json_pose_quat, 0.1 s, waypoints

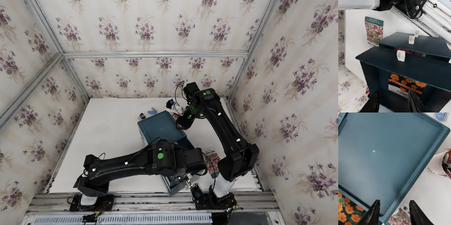R 295 -130 258, 12 40 -91, 88 -47 -9, 40. L 81 -137 258, 30 -31 -91, -46 79 -41, 36. Camera -140 -69 866, 65 -1 -76, -1 -100 0
{"right": {"position": [0.295, -0.130, 0.258], "rotation": [0.144, -0.845, -0.492, -0.155], "gripper": 0.040}, "left": {"position": [0.081, -0.137, 0.258], "rotation": [0.103, -0.265, 0.939, -0.192], "gripper": 0.036}}

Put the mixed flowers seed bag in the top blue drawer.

{"right": {"position": [0.283, -0.168, 0.270], "rotation": [0.124, -0.871, -0.445, -0.169]}, "left": {"position": [0.087, -0.133, 0.273], "rotation": [0.064, -0.245, 0.944, -0.211]}}
